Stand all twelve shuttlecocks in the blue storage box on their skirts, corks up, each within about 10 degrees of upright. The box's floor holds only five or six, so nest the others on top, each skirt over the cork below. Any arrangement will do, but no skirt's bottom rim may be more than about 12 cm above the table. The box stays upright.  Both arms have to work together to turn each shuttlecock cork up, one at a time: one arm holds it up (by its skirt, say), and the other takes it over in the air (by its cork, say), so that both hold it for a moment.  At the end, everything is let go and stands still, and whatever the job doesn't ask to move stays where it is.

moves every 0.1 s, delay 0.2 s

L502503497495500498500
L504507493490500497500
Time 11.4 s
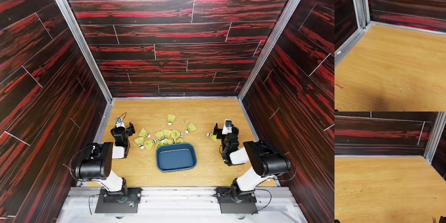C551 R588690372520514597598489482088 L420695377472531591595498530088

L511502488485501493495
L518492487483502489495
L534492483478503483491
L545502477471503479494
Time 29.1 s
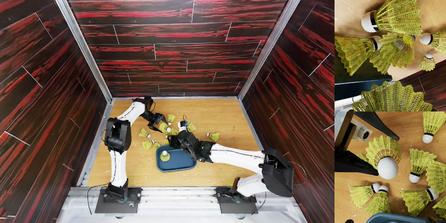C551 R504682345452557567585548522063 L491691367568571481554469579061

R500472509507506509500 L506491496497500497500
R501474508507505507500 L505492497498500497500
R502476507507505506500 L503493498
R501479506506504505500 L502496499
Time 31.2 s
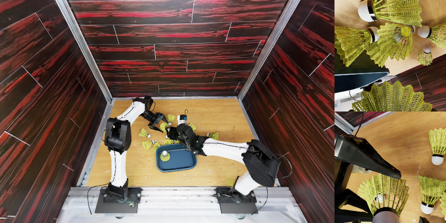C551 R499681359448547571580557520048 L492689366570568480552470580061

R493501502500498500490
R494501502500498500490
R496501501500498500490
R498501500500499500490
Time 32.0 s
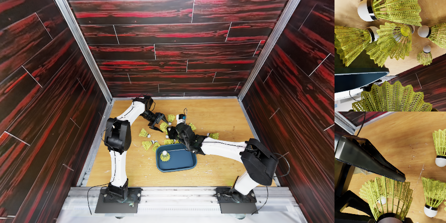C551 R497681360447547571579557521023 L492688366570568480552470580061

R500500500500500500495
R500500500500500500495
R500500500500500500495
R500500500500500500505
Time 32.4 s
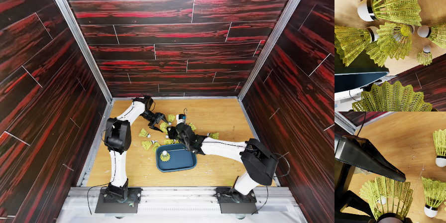C551 R497681360447547571579557521023 L492688366570568480552470580061

L497501499499501501526
L495500497499501502526
R515512488492498490500 L486498495497501505515
R530524476485497480500 L478498492495501508500
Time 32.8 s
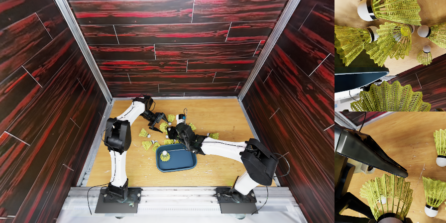C551 R497681360447547570579558522023 L492688366570568480552470580085

R554522457476497470500 L460493496494497519495
R573512443472497464500 L443491500494492528495
R575501437469495461500 L432498511499486541492
R574501434467494459500 L426508517504482549495
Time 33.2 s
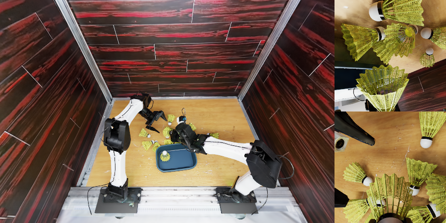C551 R505684351455567559588544517023 L484683367562576482553476581081

R554509440465492457500 L428523519508479552500
R539516443463490455500 L428532522512478552500
R510518463470491463500 L441542509507483542500
R491518477478492471500 L455548496501488533500
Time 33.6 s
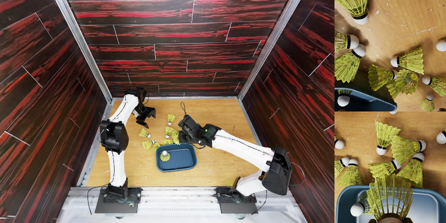C551 R515677340476589538597520515023 L465685373525597497545491589077

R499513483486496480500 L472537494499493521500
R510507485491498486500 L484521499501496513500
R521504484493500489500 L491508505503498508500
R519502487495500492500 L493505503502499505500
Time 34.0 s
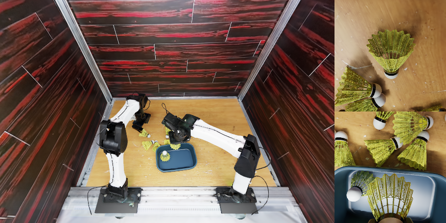C551 R508681338491597523598504520023 L455696371502600498538502592077

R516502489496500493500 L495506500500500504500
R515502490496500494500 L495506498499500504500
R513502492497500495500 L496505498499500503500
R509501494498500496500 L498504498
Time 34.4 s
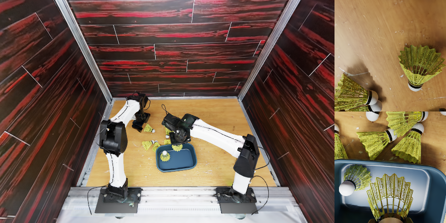C551 R511681336495598520598501520023 L454696372499600500538500593077

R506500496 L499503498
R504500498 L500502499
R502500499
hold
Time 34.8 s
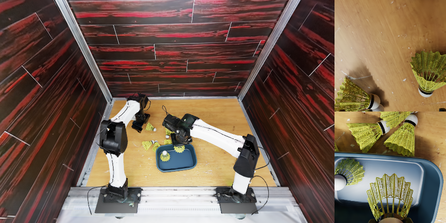C551 R513682335498598518598498520023 L453697372497600500538502593077

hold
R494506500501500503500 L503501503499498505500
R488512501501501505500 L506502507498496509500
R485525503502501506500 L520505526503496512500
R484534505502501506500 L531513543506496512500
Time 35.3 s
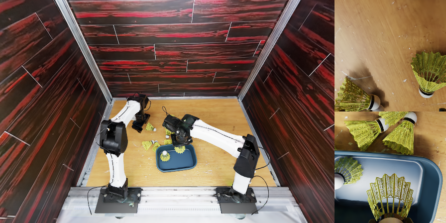C551 R513683334499598517598498520023 L454696373494600501537501593077

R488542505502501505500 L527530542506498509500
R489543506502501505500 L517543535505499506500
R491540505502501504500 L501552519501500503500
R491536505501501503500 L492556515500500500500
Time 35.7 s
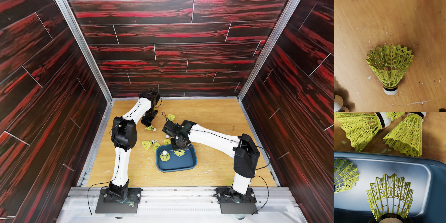C551 R513696333499599517598498521023 L466701384486599509538497592077

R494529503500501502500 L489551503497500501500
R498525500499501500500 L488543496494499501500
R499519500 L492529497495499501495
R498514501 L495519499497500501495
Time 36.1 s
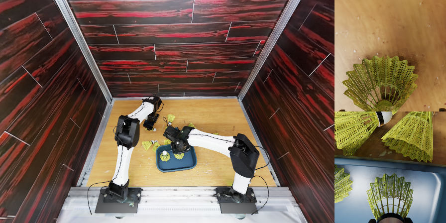C551 R513704333498598518598498521023 L464714385485599507537499593077

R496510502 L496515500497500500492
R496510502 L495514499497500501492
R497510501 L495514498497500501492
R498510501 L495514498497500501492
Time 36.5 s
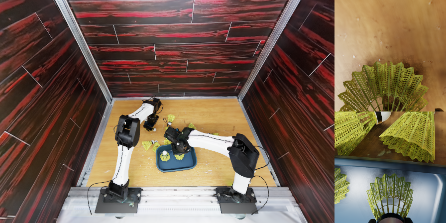C551 R514704333498598518598499521023 L464715385485599507537499593066

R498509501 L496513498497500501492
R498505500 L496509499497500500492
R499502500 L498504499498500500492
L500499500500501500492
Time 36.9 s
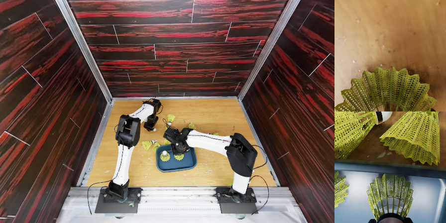C551 R513707333498599517598498521023 L463719385484599505536502593055

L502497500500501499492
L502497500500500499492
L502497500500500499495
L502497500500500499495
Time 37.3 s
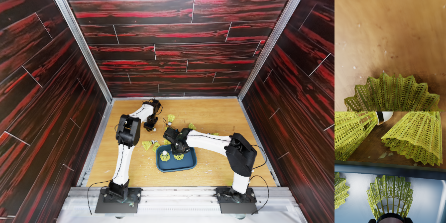C551 R513707333498599517598499520023 L462719385484599504537502593050

R501500500500500499525 L504489493497501498506
R501500500500500499525 L505480486493502497500
R504493499499501498515 L514464479490504491500
R507485498499502497500 L523450475489505484500
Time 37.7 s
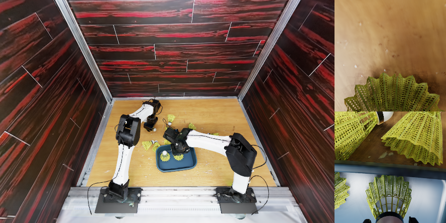C551 R513707333498599517598499520047 L463718383485599501537504593050

R505468505504504504516 L539438471488507472500
R500453513511506512516 L551427468488509461500
R506435521520510525509 L561426473492511453500
R513425526528513534500 L565431477496512448500
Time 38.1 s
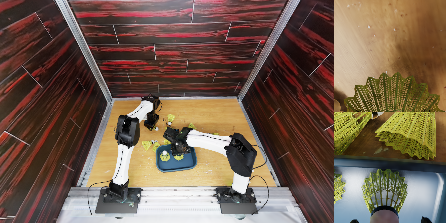C551 R514704332498599517598499518063 L472706378505599491544506590050

R513425532532516539500 L564447475497513447500
R503426538535516542500 L563458473497513447500
R478436542534512543500 L548477470495510459500
R461443543533509543500 L534489473494506470500
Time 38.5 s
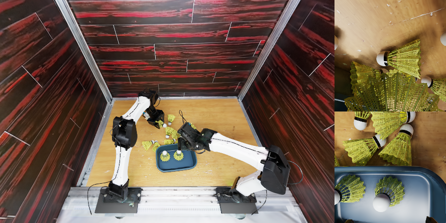C551 R520685338470585543595529508063 L489692371548586481552490585050

R459464537526505533500 L522489483497503481500
R466479528519503523500 L515484493501502487500
R477482519514501515500 L511480500504501490500
R485481513510501511500 L508481500504501492500
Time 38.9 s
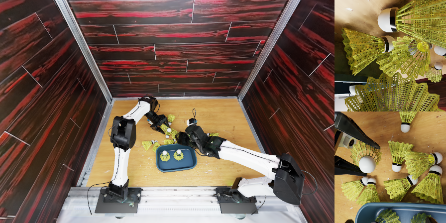C551 R512680346452563561584553511063 L495694364563572472552487584050

R491477509509501509500 L506482500504500494500
R494479508508501507500 L506483499504500495500
R496483506506501505500 L505485499503500496500
R497485505505501504500 L503491499501500497500
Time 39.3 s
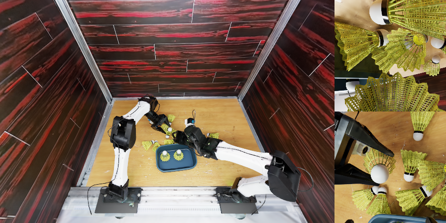C551 R509679348449558563581557514063 L496692365566570473552483584050

R498486504505501503500 L502498499
R499489503504501503500 L501503499
R499491502503501502500 L500503499
R500494500 L500504499
